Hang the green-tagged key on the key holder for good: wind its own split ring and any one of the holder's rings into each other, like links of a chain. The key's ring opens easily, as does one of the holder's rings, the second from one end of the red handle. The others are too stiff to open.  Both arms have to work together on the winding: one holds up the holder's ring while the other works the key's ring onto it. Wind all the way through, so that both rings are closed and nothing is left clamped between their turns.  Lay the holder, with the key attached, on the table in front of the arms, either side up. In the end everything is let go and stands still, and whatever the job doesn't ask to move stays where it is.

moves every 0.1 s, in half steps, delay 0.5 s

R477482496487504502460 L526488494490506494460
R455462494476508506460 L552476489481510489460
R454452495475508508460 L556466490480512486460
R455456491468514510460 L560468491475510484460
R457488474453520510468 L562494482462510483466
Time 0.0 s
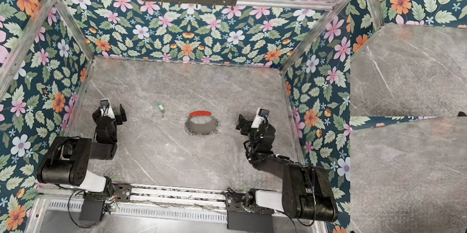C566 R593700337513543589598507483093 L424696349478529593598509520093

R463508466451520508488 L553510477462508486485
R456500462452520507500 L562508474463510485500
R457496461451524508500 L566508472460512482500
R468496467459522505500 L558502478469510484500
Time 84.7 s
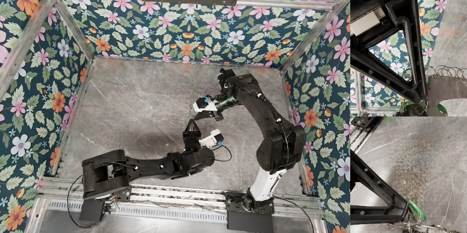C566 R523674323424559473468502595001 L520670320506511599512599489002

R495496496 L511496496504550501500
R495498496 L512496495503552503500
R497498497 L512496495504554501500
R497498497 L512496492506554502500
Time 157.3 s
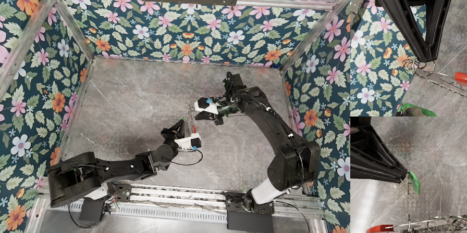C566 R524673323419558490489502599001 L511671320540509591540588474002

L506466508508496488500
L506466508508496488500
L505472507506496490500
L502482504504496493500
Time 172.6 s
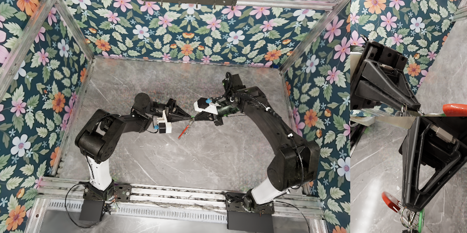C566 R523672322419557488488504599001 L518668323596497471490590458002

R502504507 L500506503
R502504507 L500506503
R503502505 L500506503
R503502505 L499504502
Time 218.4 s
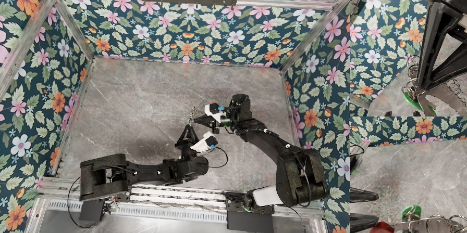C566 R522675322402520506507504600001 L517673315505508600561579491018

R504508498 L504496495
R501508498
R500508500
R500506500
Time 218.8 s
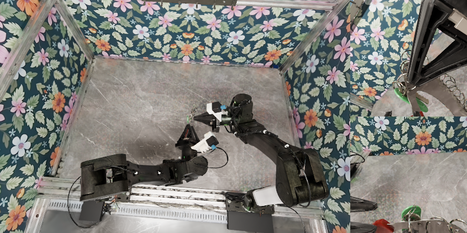C566 R522672323401515506506501600001 L518671314505507600561579492018

R500506500
R500504500
hold
hold
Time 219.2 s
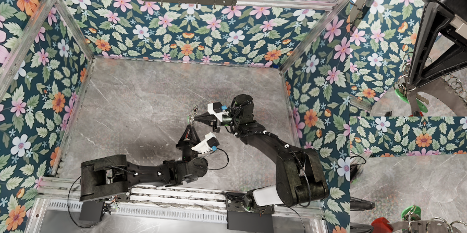C566 R522672323401514506506501600001 L518671314506506600562578491018

hold
hold
hold
hold
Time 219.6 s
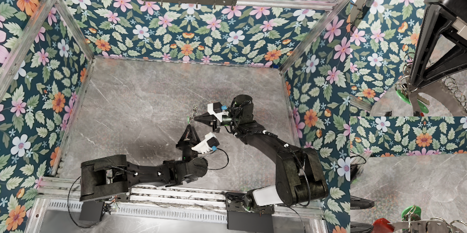C566 R522673323401514506506502600001 L518671314506506600562578491018

hold
hold
hold
hold
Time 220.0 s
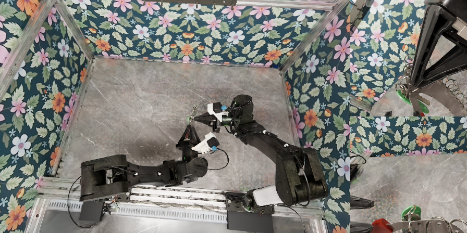C566 R522673323401514506506502600001 L518671313506506600562578491018

hold
hold
hold
hold
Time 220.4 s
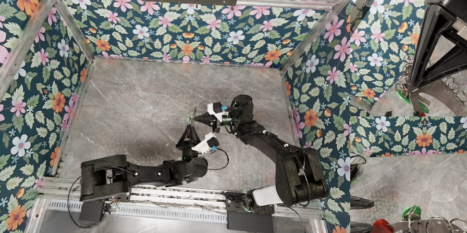C566 R522673323401514506506502600001 L518671313506506600562578491018

hold
hold
hold
hold
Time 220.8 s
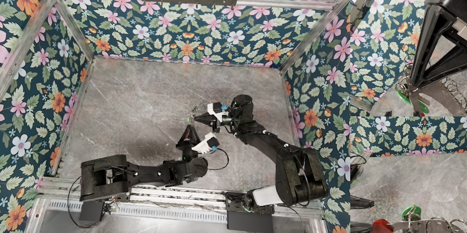C566 R522673322401514506506502600001 L518671313506506600562578491018

hold
hold
hold
hold
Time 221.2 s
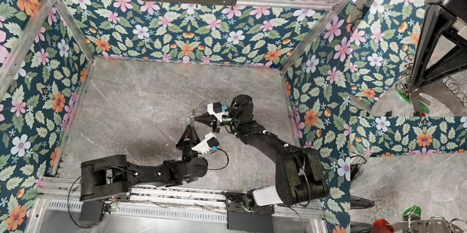C566 R523673322401514506506502600001 L518671313506506600562578491018

hold
hold
hold
hold
hold
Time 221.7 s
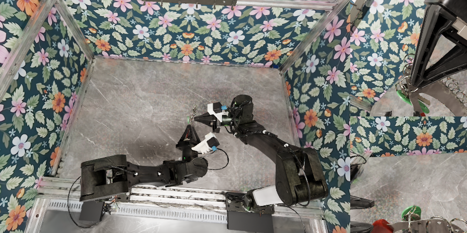C566 R523673323401515506506502600001 L518671313506506600562578491018

L502498510501500490495
L503496518503500481495
L506496518503500481500
L506500521501500477500
L503500524499500476500
L503498524501500474500
L503498524501500480500
L505498522502502486500
L506498521501502490500
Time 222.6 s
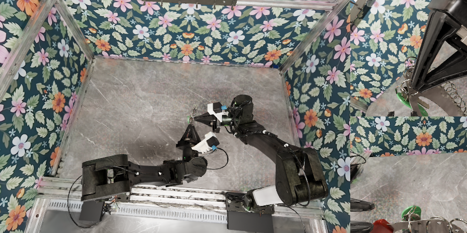C566 R523673323401515506506502600001 L519671314507505600567574492014

L504498520501500493500
L505500515
L505498512
L507496511500502494500
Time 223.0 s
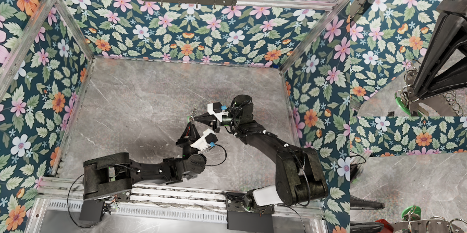C566 R523673323401515506506502600001 L519671317507505600572569492014

L507494511501500493500
L505494510501500493500
L505494510
L505494510
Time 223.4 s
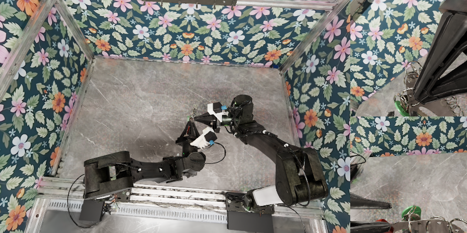C566 R523673323401515506506502600001 L519671318507505600573568492014

L506494505
L506494502
L503496500
hold
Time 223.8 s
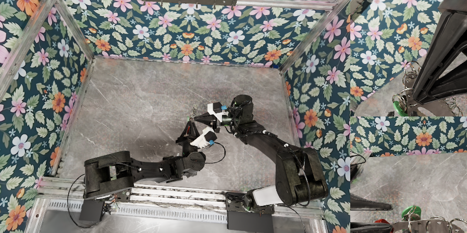C566 R523673323401515506506502600001 L519671319507505600573567492014

hold
hold
hold
hold
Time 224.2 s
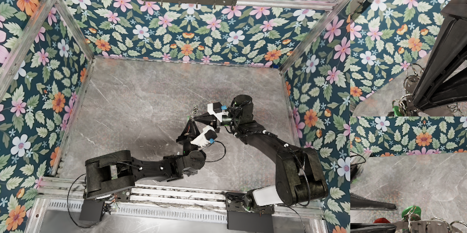C566 R523673323401515506506502600001 L519671319507505600575566492014

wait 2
L499500502
L495498503
L496498505
L495498506
L495498509
L495498509
L495498509
L496498507
L499496504
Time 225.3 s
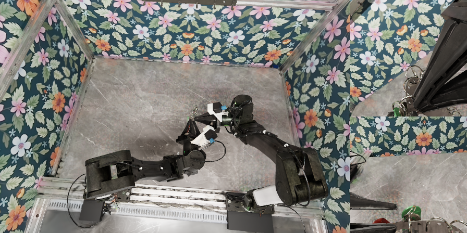C566 R523673323401515506506502600001 L519671320507505600575565492014

L497496503
L497498503
L497496503
L497496503
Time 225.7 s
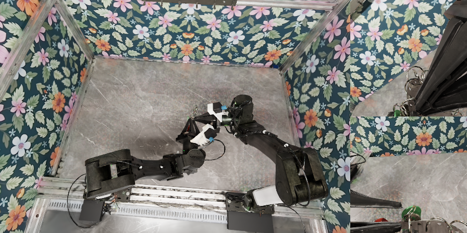C566 R523673323401515506506502600001 L519671321507505600575565492014

L499496502
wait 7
L499494502500500506500
L499492502501500511500
L499492502502502525495
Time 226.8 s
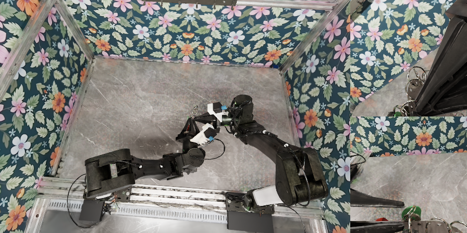C566 R523673323401515506506502600001 L519671321507505600575566492014

L499492502501502535495
L497492503504502545495
L496492502504502551500
L496490502504502551495
L496490502504502551500
L496490502503500537500
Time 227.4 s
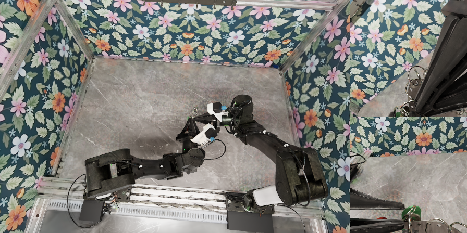C566 R523673323401515506506502600001 L519671321507505600568573491009

L497492500503500521500
L497492500502500510500
L497492500500500503508
L497492500
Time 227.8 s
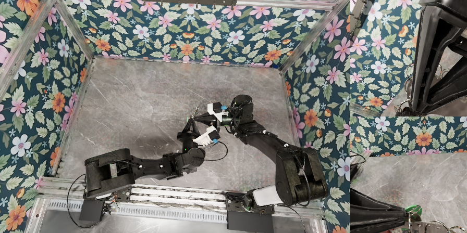C566 R523673323401515506506502600001 L519671321507505600548587492001

L497492500
L497492500
L497492500
L497494500
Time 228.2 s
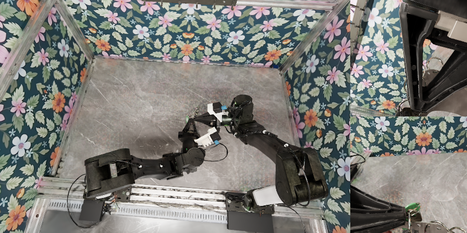C566 R523673323401515506506502600001 L519670322507505600539592493001

L497496500
L496496502
L497496500
L497496500
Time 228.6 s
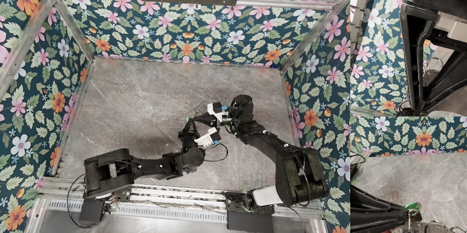C566 R523673323401515506506502600001 L519670321508505600538592492001

L496496502
L497498500
L497498500
L497498500
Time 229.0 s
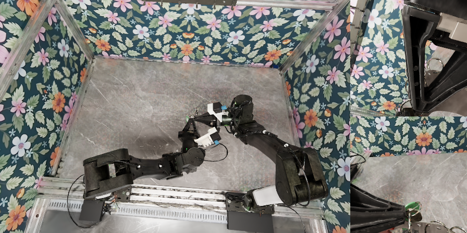C566 R523673323401514506506502600001 L519670321508505600538592492001

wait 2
L497498500502512501500
L496498499502526504500
L497498497503538505500
L500498497503544505500
R503502503 L503496500503544505500
R503502503 L504496498505546507500
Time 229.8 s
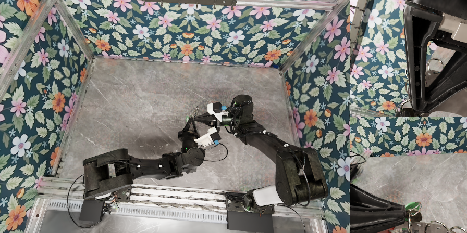C566 R522673323401514506506502600001 L519670322509505599539592492001

R503502503 L504496498505548507500
L505496497505548507500
L505496497505548507500
L505496494506548505500
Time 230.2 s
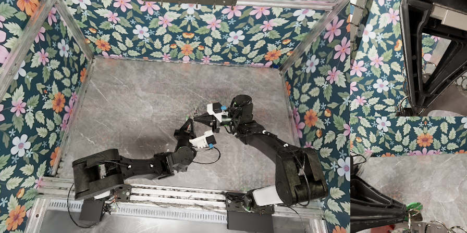C566 R522673322401514505505502600001 L518670321528507596534593484001

L506496492505550507500
L505498491505550507500
L505498491506552508500
L506496490508552506500
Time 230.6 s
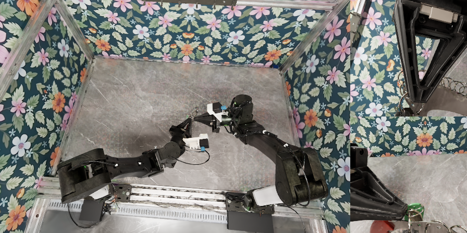C566 R522673323401514505506502600001 L518670322549508587527593476001

L506496490507538504500
R500502497 L508496488506524502500
R498502496 L506496487506514500500
R498502496 L505498488506510500500
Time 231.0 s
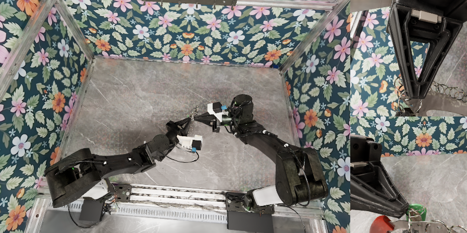C566 R522673323401514506506501600001 L517670322568511573518594470001

L505498491506508500500
L504498493506506500500
L504498493504504498500
L502498494
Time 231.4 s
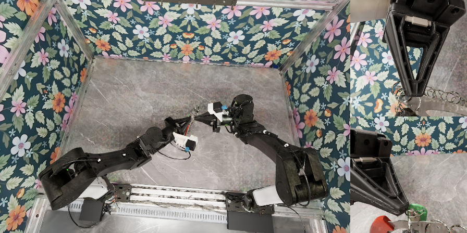C566 R523673323401514506507502600001 L518670322576512563512594468001

L504498495
L503498497
hold
hold
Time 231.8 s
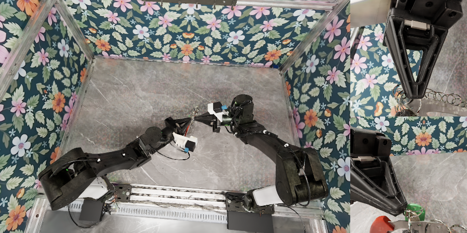C566 R523673323401515506506503600001 L518670321578511562511594469001

hold
hold
hold
hold
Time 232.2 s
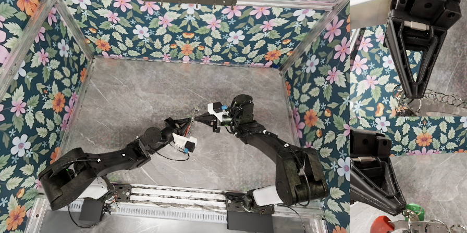C566 R523673323401514505506503600001 L518670321578510562511595470001

hold
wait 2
R499502502500498497500 L500500500500512503500
R500502503500492494500 L499500502499526507500
R500500503499488492500 L499502502500536513500
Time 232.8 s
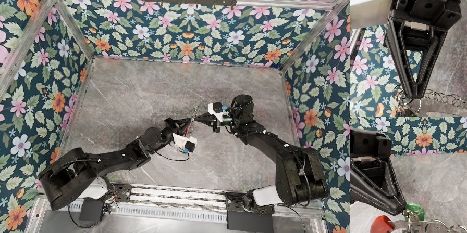C566 R523673323401514506506502600001 L518669321578510562511595470001

R500498503499486492500 L501500498498542514500
R500502497496482492500 L504502495499546517500
R501504490496482492500 L503506490497548519500
R502504488494480492500 L503508487496550520500
R503506484492480494500 L503510487496550520500
R500500487495480493500 L503526481495552522500
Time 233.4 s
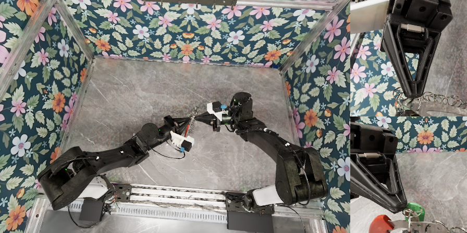C566 R523673324402518503503500600001 L517669322585511552506595470001

R502492488498480496500 L501550477489554525500
R502486488500480497500 L501564477486554522500
R500484487500482497500 L498564477484552518500
R502486486498482499500 L497556476486552514500
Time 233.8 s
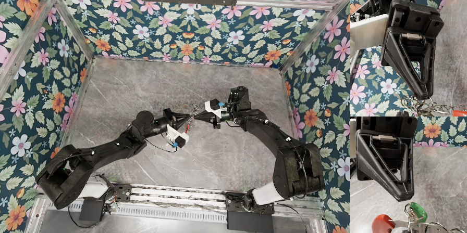C566 R522674324403524495495501600001 L517664325593511535498597475000

R499486486497482497500 L495548475487552510500
R499484489497482497500 L495540478485552508500
R499484489497482497500 L493540478484552507500
R500482487496484499500 L491538479484552507500
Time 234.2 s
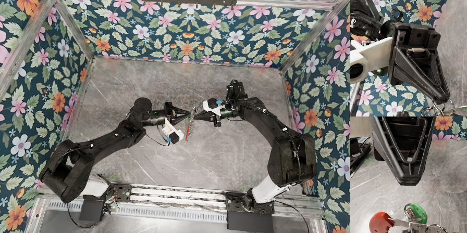C566 R523675325405530488487500599001 L517664325598513514489598483000

R499482486494484498500 L490538478481552507500
R497484485493488499500 L488538477478538507500
R496482486493492502500 L487538476474526509500
R495482488490496505500 L485540474471514512500
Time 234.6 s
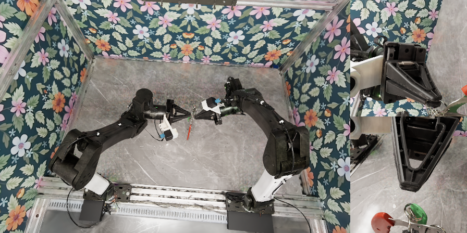C566 R523675325408534481479499598001 L518665325599512493487599490000

R494482492492498506500 L489538482471510512500
R491482495492498506500 L489536488471506512500
R491482495492498506500 L489534491473504514500
R493482496494500508500 L492532494473502514500
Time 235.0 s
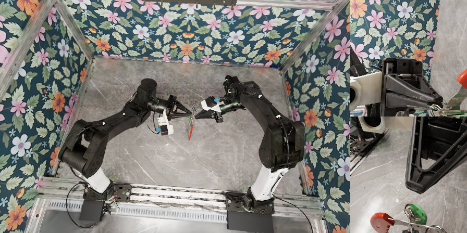C566 R524675324411538476473498596001 L518665324596511475488599497000

R495486496494500508500 L494526495477502512500
R496488499495502506500 L495518493481502510500
R497490500498502506500 L497514495485500508500
R497492503 L497508495489500507500
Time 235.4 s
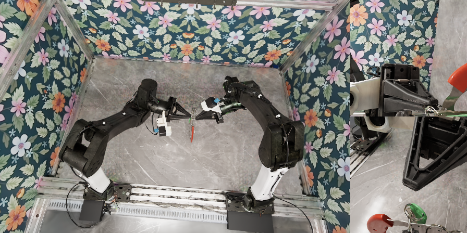C566 R524675324411538474472500596001 L518666323595511472487599495000

R499494502 L498506496495500503500
hold
hold
hold
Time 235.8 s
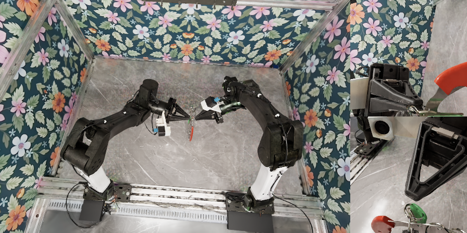C566 R524674323411536473472501596001 L517669322595512470483598488000

hold
hold
hold
hold
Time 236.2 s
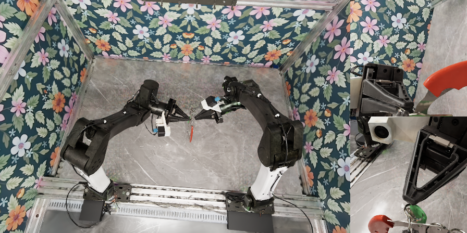C566 R523673323410534473472501596001 L517670322594513469482597485000

hold
hold
hold
hold
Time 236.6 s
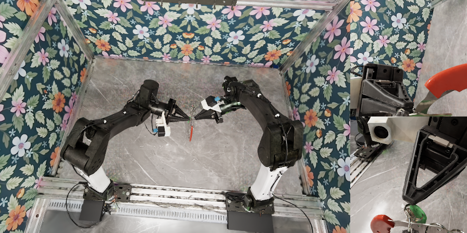C566 R523673323410534473472502596001 L517670322594513469482597485000

hold
hold
hold
hold
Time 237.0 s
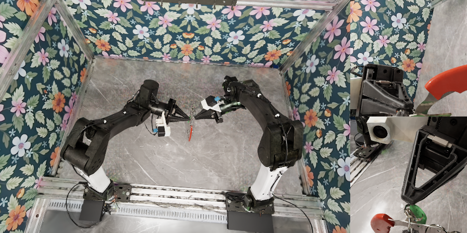C566 R523673323410534474472501596001 L517670322594513469482597485000

hold
hold
hold
hold
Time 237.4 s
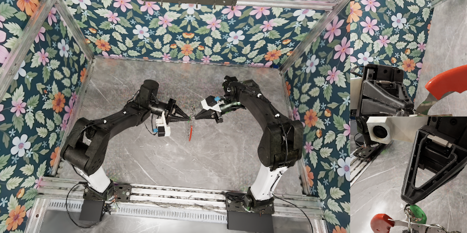C566 R523673323410534474472501596001 L517670322594513469482597486000

hold
L494498500499500502515
L489498504500500500515
L485496503496484502509
L483494501492468504500
R500502500499502502500 L483490499489454507500
R500502500499504502500 L489478507492446506500
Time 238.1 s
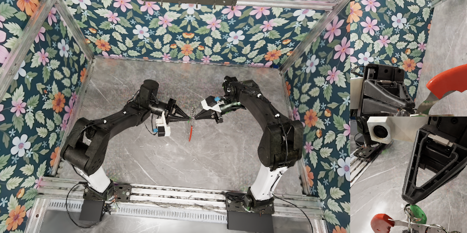C566 R523673323410534474472501596001 L517670322594513469482597486006

R500500500499506504500 L492474512493444505500
R497498503499508507500 L494480513492442504500
R496496505501510508500 L495488509490440505500
R496496505499512510500 L494490510488438505500
